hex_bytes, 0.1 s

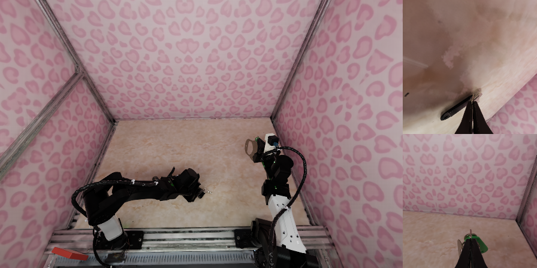R 255 612 460, -15 2 99, 99 1 15, 1. L -13 862 331, 56 79 25, 49 -56 67, 3. Camera 885, -1 77 64, 100 1 0

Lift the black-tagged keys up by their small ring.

800800800800800800FFF7FD8137D8800800800FFF
